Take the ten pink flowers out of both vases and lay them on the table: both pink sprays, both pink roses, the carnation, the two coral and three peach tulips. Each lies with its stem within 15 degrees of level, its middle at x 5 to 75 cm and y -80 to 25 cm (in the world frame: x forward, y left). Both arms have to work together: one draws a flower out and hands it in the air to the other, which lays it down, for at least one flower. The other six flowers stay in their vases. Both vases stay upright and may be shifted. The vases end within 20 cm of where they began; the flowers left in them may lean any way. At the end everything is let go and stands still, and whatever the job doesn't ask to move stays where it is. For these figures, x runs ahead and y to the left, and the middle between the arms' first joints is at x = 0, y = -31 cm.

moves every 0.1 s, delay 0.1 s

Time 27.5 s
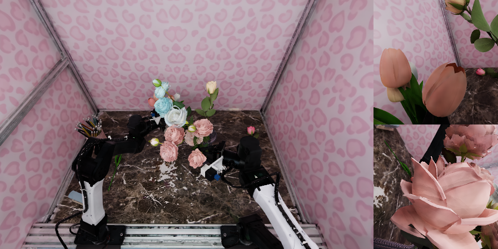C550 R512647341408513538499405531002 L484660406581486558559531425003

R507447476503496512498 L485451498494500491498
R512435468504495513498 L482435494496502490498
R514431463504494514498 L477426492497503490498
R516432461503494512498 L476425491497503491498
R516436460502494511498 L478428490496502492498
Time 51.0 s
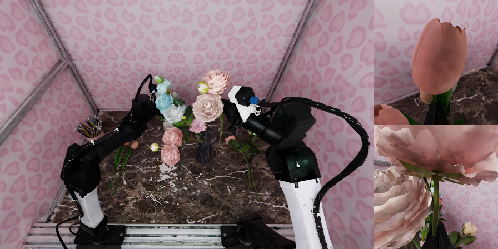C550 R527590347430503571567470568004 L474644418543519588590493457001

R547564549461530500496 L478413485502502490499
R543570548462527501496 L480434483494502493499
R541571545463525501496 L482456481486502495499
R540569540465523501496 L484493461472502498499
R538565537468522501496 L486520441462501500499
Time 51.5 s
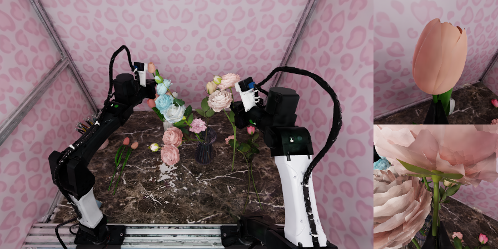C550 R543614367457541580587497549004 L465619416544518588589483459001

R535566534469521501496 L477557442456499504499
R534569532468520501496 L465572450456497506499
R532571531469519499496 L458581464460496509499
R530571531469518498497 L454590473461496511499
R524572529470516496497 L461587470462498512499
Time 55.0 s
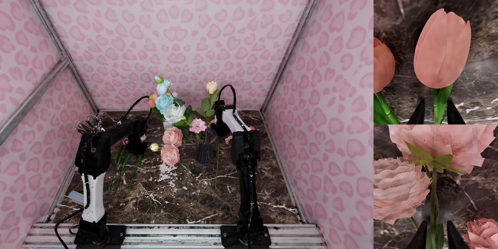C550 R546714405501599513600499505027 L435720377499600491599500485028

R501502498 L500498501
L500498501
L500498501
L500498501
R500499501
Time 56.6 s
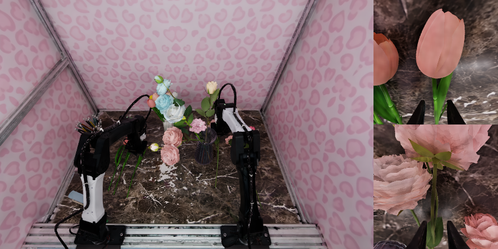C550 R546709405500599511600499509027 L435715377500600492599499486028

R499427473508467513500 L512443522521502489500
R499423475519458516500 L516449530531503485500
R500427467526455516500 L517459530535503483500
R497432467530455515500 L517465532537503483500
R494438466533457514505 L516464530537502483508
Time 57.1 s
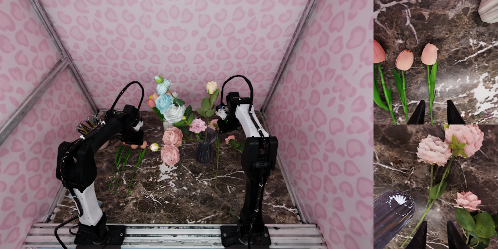C550 R550686392478595521587509549027 L439694383516596525598488483028

R491439465535459512505 L515458528537501483508
R485443463537461511506 L515450527538501483511
R480445462538463510500 L515444527539501482507
R472450463538463510505 L515443525539501482510
R467453465537464510500 L514443522539502482507
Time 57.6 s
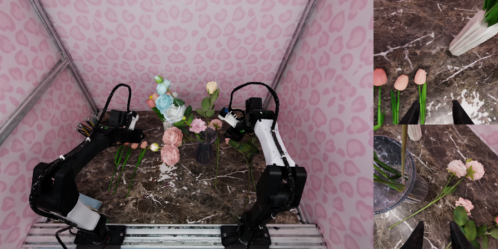C550 R548668375455579541558491581036 L442680386532574559594478476044

R459453465537464510506 L513440519540502483510
R453453463537464510500 L512436517541502483506
R451451460538464509500 L510430514541502483506
R451450458538465509500 L509426510542503483500
R453454460536468509500 L507426508540503484500
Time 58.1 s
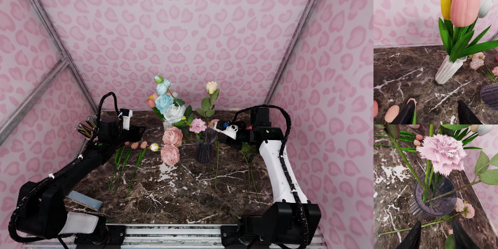C550 R534654362431556546524458587042 L445664387544538582589472465055

R455459463534471508500 L507428505538502485500
R456471472526477507500 L511442514530501489500
R458480479520483507500 L514456521523500492500
R470493489510490504500 L514478521513501496500
R481502495502496503500 L512494518505501499500
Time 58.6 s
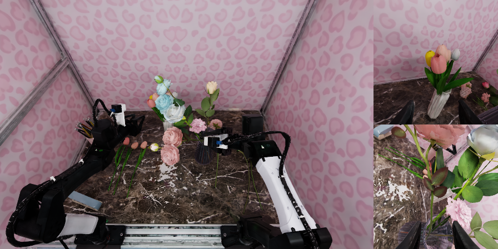C550 R517646352416539537504435576042 L448650391548508587586473456055

R492501499 L508494511503501500500
R496502500 L506490507504500499500
R498501500 L506490506504500499500
R499500499 L505493506503500500500
R499501499 L505494506503500500500
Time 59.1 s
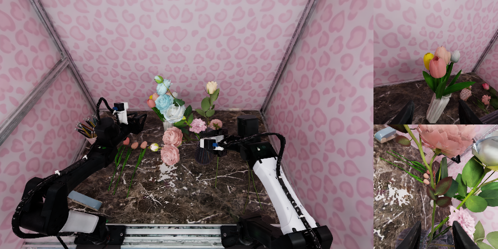C550 R516646352416538537504435576042 L448650393548508587585473456055

R498501498 L505494506503500500500
R499500498 L504495505503500500500
R499499498 L503496503503500500500
R500497499 L501494502503500500500
R500497499 L500494501
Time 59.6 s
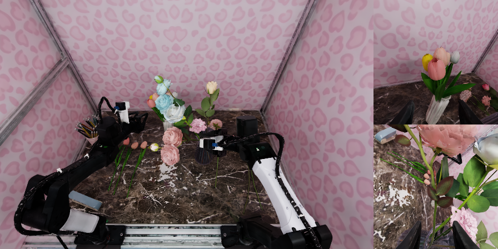C550 R515647352415538537505436577042 L450649394548507587585473455055

R500498499 L500496500
hold
hold
hold
L500502500
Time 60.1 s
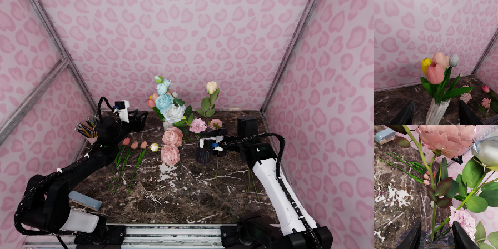C550 R515646352415538537505435576042 L450647394548505588585474455055

L500502500
L500502500
L500502500
L500502500
L500502500
L500502500
L500502500
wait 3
L503509508494505500500
L506517517489510500500
R492506508499501499500 L512516530488511500500
R484512516 L514512536490509499500
R472517522 L516506530494505499500
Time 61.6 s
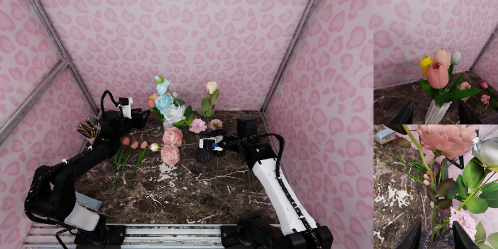C550 R513647352415538537503435576042 L453651403554513583582471451055

R466520526498503499500 L516502523498501499500
R467517522499503500500 L513501515
R471512518500503500500 L512500512
R483509513500503500500 L507499509
R490506509499502500500 L503497507
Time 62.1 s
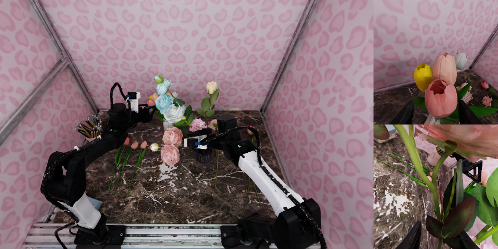C550 R500655357415541534501437578042 L458653410556515582581471450055

R498500505500501501500 L501491504502499498500
R501494501501501501500 L501486502504500498500
R501494500501500501460 L501487501504500498460
R501495500501500501460 L501488501503500498460
R501495500501500501479 L501489501503500498462
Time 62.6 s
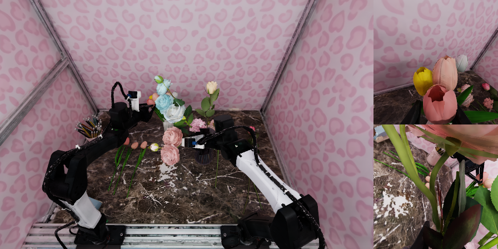C550 R500654358415540535501436577002 L458652411555514582582471450022

R501497499 L501490501503500498478
R501497499 L500490501503500498478
R501497499 L500490501502500498478
R501497499 L500491501
R501497499 L500493501
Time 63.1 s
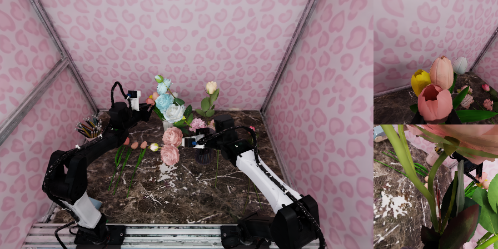C550 R500654358415540535501436577001 L458651411555512583582471450022

R500497500 L500496500
R500492496498501500499 L498489498499500501490
R499486492496502499499 L496480496498500503490
R498473487495502498499 L497471497500500502490
R495463483496502497499 L498468496502500501490
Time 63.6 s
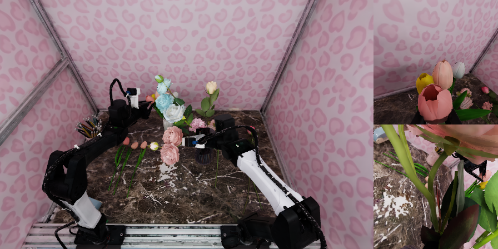C550 R500651356416542534502439579001 L458646412555511583582471450022

R493453480499503497499 L499477495
R493451478499503496499 L498487494
R491455479498504495499 L497495494
R490460484497504494499 L497497494
R489464484497504494499 L497496494
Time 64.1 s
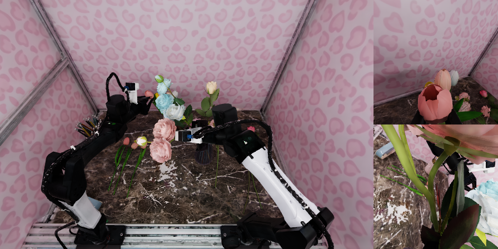C550 R495626346415540535501435576001 L458641413555509583581472449022

R489469484495505493499 L497496494
R490469482496505493500 L498497495
R491465479496505494500 L499499497
R491467481497504496500 L499502499
R490470483498503496500 L500504500
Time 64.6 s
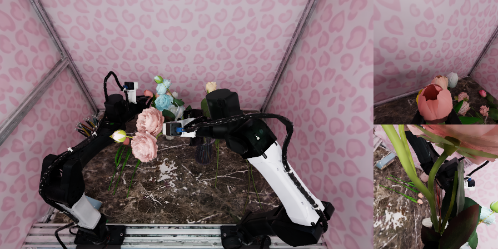C550 R489604337415539536500431573001 L458639411555510583582473449022

R491481491498502498500 L500504500
R490486499501501500500 L500502500
R494498505 L500502501
R494501506
R494501506
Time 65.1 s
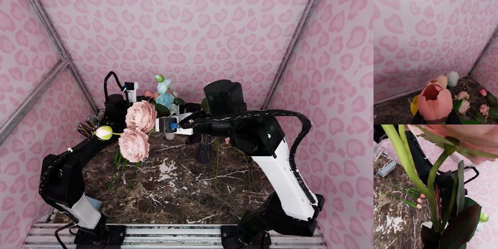C550 R487597332415539535500432573001 L458640411555510583582473449022

R494500506
R494500507
R494500507
R494500506
R496498504
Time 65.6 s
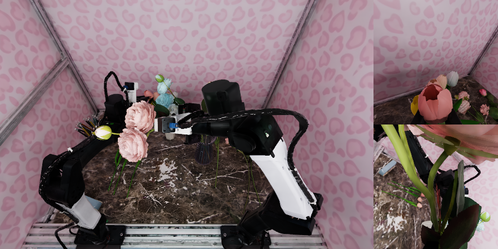C550 R486598333416540536499432574001 L458640411555510583582473449022

R498496503
R500494501
R500495500
R500497500
hold
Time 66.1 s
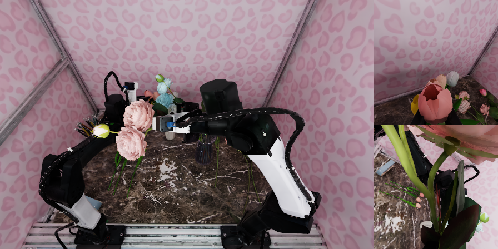C550 R486597334416539537500431573001 L458640411555510583582473449022

hold
hold
hold
R504504499499503496500
R508508499498507492500
R518516493499512486500
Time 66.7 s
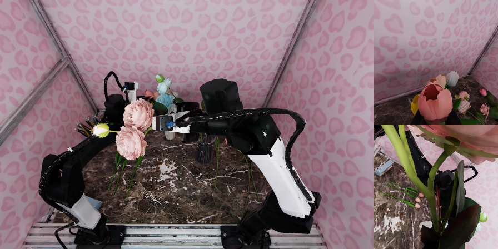C550 R486596334416538539501430572001 L458640411555510583582473449022

R528527489499517481500
R523559491495518472500
R519581496492520467500
R500597509488518469500
R482600520486516473500
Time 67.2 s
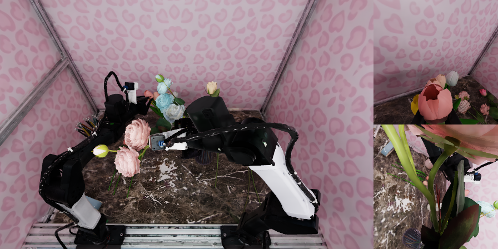C550 R489615328437562546492436576001 L458640411555510583582473449022

R481597523485516478500
R484592521485515481500
R494589518486516483500
R500586517487516484500
R502588515488516484500
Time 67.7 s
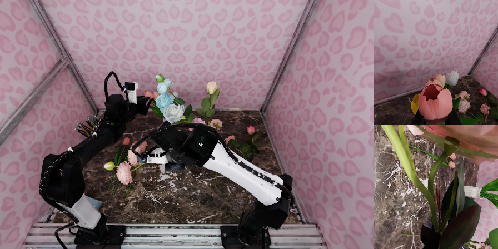C550 R483653334467586539489456589001 L458640411555511583582473449022

R503591512488515483500
R505592508488513484500
R507592505489512484500
R511589503491510486500
R512587500492509487500
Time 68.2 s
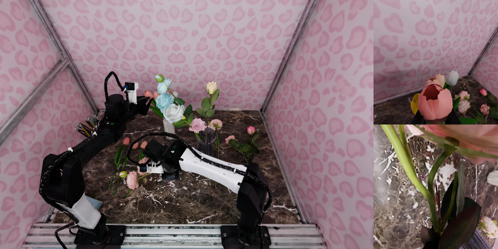C550 R483689337491596528495472596001 L458640411555511583582473449022

R514575498494507489500
R514563498495505491500
R514543498497503493500
R514530498497502494500
R514520497498501494500
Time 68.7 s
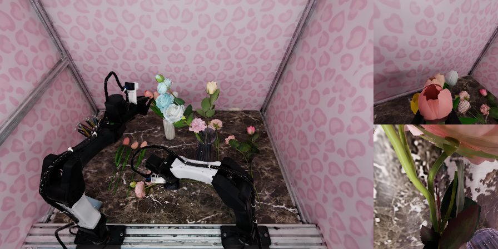C550 R486711336502597523497477597001 L458640411555510583582473449022

R512516497497501495500
R510510494497500495528
R508505491496499495528
R509504490496499494519
R511505491495499494500
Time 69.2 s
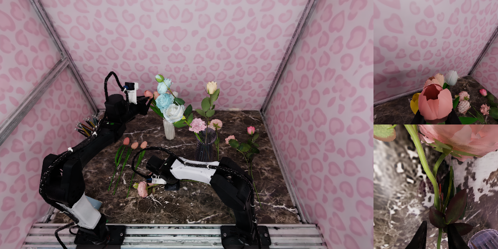C550 R486712336502597524497476597027 L458640411555510583582473449022

R511505491495499494500
R511505492495499494500
R511505492495499494500
R511504492495499494500
R510504492496499494500
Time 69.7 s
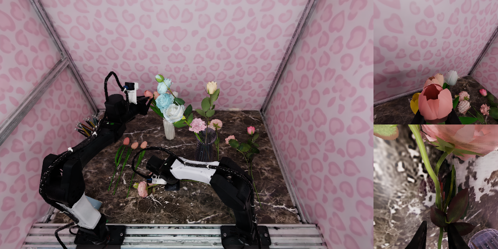C550 R487713335504597523497478597027 L458640411555510583582473449022

R508503494497499495500
R505502497498500497500
R502501498
hold
hold
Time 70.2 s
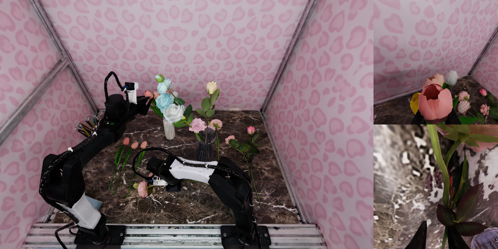C550 R489713334507598520496480598027 L458640411555510583582473449022

R504479495499500498500
R509458490498500496500
R510435489499500497500
R512421489
R507440498501501501500
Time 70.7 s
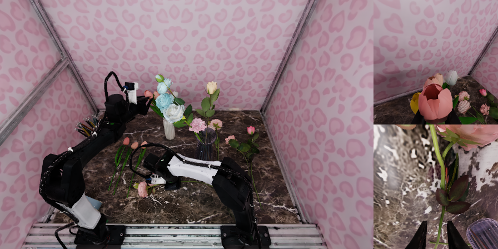C550 R488699333509598519494482598027 L458640411555510583582473449022

R501465506502501503500
R503490505
R504499503
R503499503
R502499503
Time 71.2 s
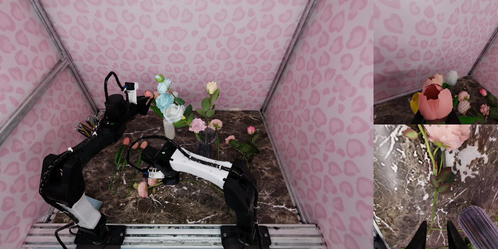C550 R488691333506598520495480598027 L458640411555510583582473449022

R502499503
R502499503
R502499503
R501499502
hold
hold
